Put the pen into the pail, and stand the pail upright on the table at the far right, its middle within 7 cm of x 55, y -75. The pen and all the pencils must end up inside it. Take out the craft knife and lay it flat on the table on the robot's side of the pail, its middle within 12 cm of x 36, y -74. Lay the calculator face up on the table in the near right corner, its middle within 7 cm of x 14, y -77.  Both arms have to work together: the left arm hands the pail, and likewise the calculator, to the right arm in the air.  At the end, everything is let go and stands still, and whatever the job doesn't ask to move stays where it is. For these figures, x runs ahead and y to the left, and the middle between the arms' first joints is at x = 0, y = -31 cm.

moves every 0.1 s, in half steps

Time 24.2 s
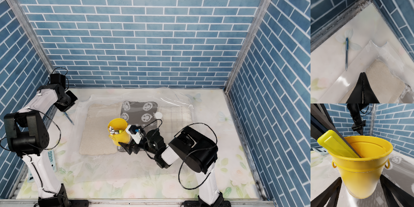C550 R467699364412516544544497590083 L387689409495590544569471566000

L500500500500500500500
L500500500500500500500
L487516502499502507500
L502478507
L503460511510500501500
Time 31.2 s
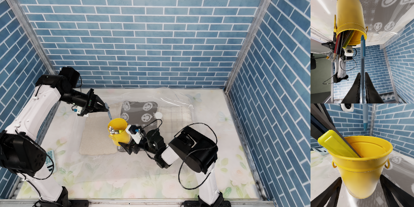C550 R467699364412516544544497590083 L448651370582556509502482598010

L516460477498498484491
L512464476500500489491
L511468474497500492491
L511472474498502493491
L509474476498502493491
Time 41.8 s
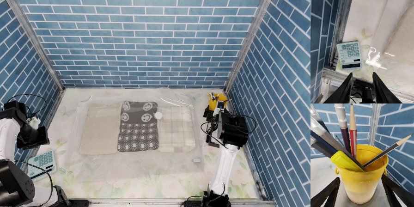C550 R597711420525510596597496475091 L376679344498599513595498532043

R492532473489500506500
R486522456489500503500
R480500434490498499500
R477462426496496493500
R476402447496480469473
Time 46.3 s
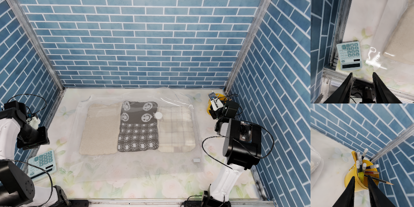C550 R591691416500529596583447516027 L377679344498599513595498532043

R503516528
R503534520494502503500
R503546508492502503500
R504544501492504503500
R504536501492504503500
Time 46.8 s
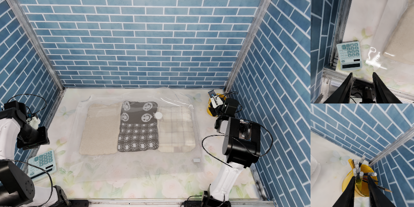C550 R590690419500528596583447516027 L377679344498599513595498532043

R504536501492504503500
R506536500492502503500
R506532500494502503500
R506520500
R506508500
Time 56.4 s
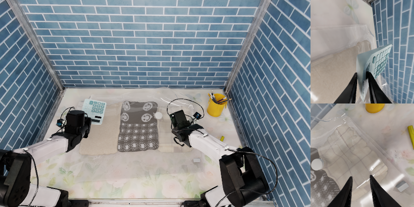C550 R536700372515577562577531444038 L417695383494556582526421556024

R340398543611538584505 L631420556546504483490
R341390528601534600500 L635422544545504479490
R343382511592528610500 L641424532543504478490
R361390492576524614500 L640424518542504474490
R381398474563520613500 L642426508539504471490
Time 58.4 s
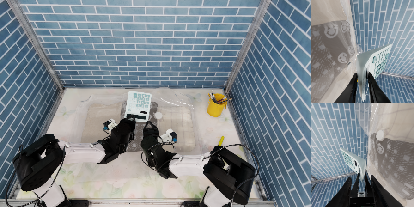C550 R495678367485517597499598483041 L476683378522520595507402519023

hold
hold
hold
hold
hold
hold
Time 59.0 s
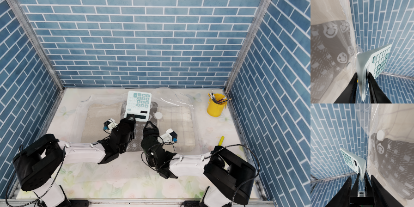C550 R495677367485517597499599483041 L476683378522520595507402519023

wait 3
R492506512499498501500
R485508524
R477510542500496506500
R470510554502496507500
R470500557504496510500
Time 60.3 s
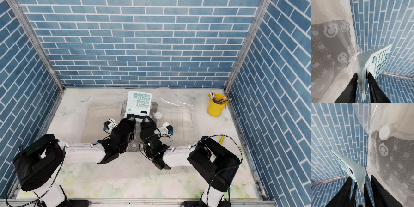C550 R491681378483518597499598482041 L476683378523520595507402519023

R486492514503498506500
R489492514503498506500
R489494514502498504460
R490494513502498504460
R492494512503500503480
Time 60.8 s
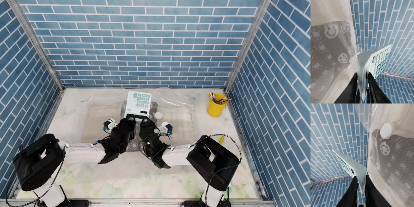C550 R490681379482517597498598482020 L475683378522521595507402519023

R495494509503500503481
R499494507502502504481 L503498497
R500492506 L506496497
R502492504 L507496496
R502494504 L506496497
R502494504 L507496496
R503494503 L507496496
R503494503 L507498496
R503494503 L507496496
R503494503 L507496496
R503494503 L507498496500502497521
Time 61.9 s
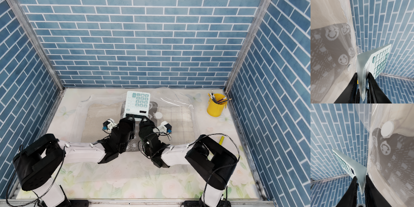C550 R489681380481517597499598482020 L475683378520520596507402519024

R503494503 L507498496500502497521
R503494503 L506498497500502497519
R498498496 L489504503
R497500492 L480510506497494506500
R497500492 L482510505497494506500
R498500493 L482510505497494506500
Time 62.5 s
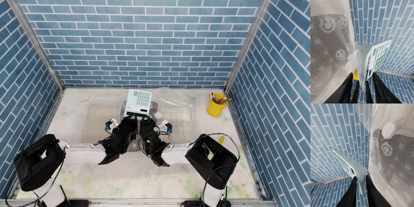C550 R490680381483516597496598483020 L478682377525519595505402518043

R501500496 L480506486497494506500
R500502494 L479500467499496504500
R513500507498500493490 L470490441
R526500516494502489490 L463486423
R559498534488506480490 L449484421
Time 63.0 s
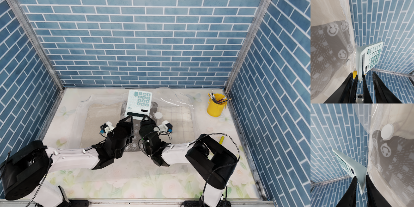C550 R492682382484519597499598481020 L473678370524518595504402517043

R585492550481508474490 L433488428496498504500
R619480558472510471490 L434500445496496507500
R634476554467510468490 L445512456495496509500
R645486531458508468490 L471526472493498510500
R649500509450506469490 L487532482493500510500
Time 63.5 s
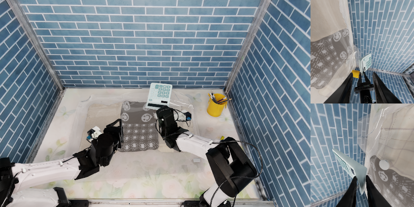C550 R518677394502535594509593465020 L463673361523517596503401516043

R649510480444504472490 L496530490495500509500
R649510460441504477490 L497526492496502507500
R644506433440504484490 L498524490496502507500
R637502415440504490490 L498524490496502507500
R625500392442504497490 L500518492496502504500
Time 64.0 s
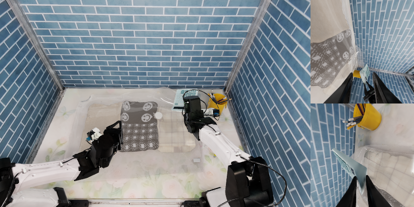C550 R551674388517560578512577438020 L463676360523519596505402518043

R615500374441504501490 L500510497
R601506359441504507490 L499506499
R591508349442504511490
R581522340444504518490
R573530334445504522490
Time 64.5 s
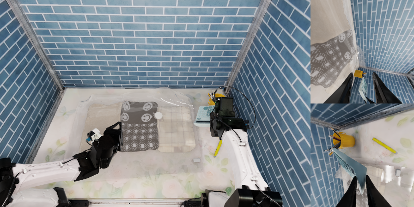C550 R576673365522581555500556417020 L463677360523520595506402519043

R560542333450504529490
R546546333456502535490
R530558338467502543490
R516570341476500549490
R497582356490498551490
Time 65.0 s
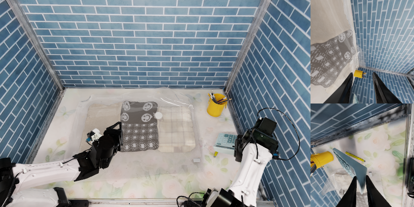C550 R594681335515593533476536410019 L463677360523520595506402519043

R484580377504496551490
R471570403525498543490
R469560423539500534490
R465548441553504520490
R467536460561508509490
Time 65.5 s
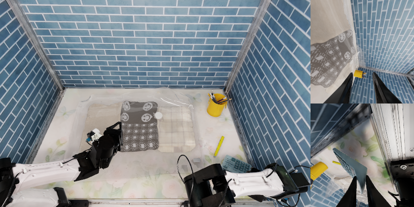C550 R598696310504591542454539420019 L463677360523520595506402519043

R471542481561508497490
R477550498556506487490
R483552517545498488490
R489550526534494491490
R496540530527492492490
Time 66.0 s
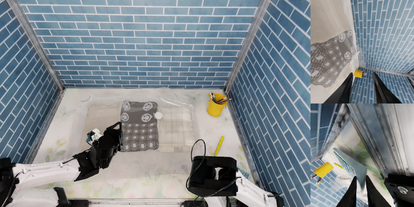C550 R596710304511582556451554431019 L463677360523520595506402519043

R496538527524496495490
R494530527523498499490
R489526523518500501490
R486514520514500503490
R482506516511500505490
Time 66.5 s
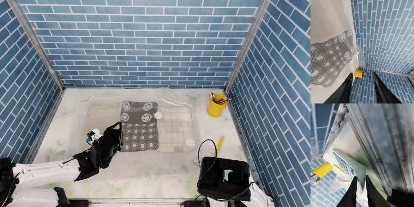C550 R597716306514578561455560433019 L463677360523520595506402519043

R481502515512500508490
R478500515510500510490
R475500515512500511517
R475500515512500511517
R475500515512500511515
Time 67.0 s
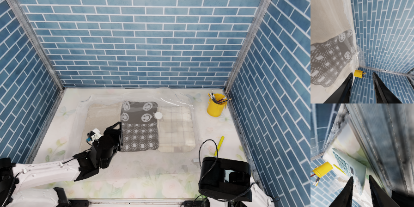C550 R597716306514578561455560434034 L463677360523520595506402519043

R478498515510500510500
R483496512507500507500
R492494509506500506500
R494484494
R497474483
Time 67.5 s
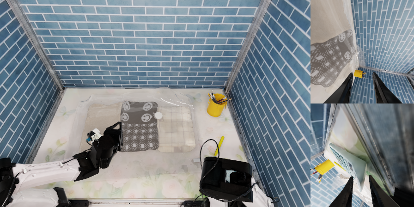C550 R594715307510576565452561437034 L463677360523520595506402519043

R499452469
R502434463
R498420468
R488416478497494500500
R481430488496492502500
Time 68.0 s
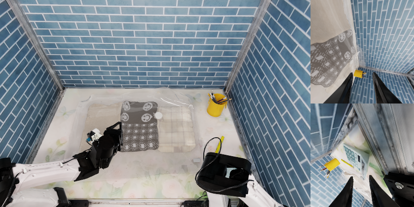C550 R596703301515574565453563439034 L463677360523520595506402519043

R479446493496494504500
R479470496496494507500
R484484496496496507500
R491492495493496504500
R497494492493496502500
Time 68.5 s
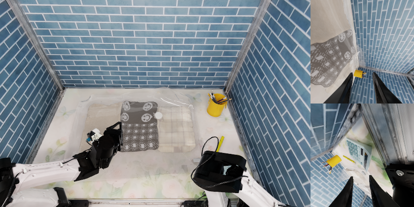C550 R594698301512573567452563439034 L463677360523520595506402519043

R500496489492498500500
R501496490492498500500
R501498490493498499500
R500500494
hold
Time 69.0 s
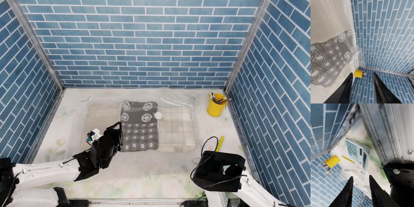C550 R594697300511576565453561436034 L463677360523520595506402519043

hold
hold
hold
hold
hold
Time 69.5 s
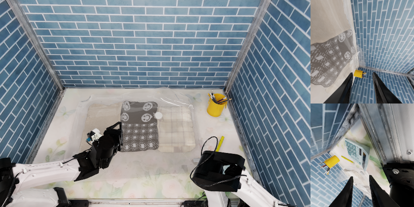C550 R594697300511576564453561436034 L463677360523520595506402519043

hold
hold
hold
hold
hold
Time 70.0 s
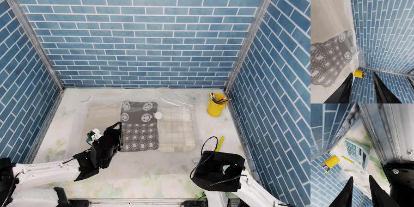C550 R594697300511576564453561436034 L463677360523520595506402519043

hold
hold
hold
hold
hold
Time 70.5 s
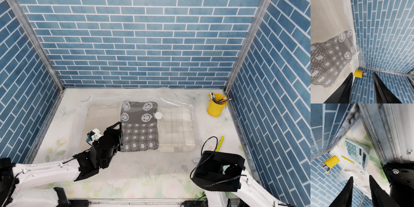C550 R594697300511576564453561436034 L463677360523520595506402519043

done
